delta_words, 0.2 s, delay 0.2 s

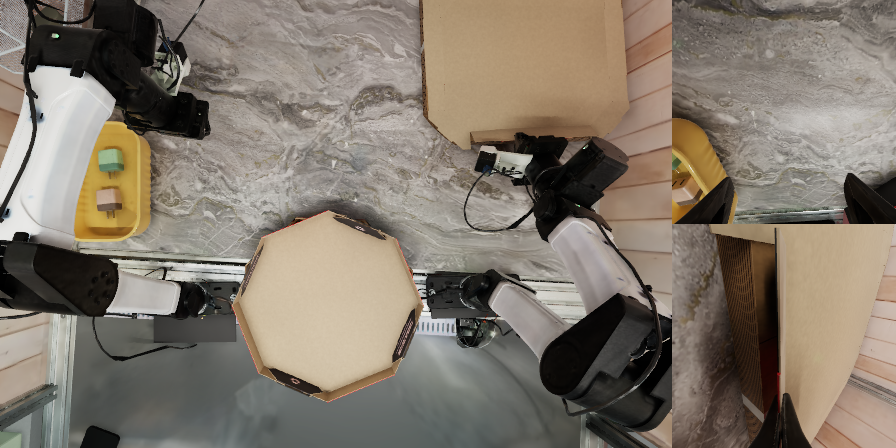R 378 686 190, -4 65 76, -4 -76 65, 3. L -282 610 191, 0 100 -1, 99 0 -15, 79. Camera 739, 0 100 2, 100 0 0

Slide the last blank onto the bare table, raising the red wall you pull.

R left 1 up 2 near 5 tipnear 1 close 3 L tipaway 0 open 2
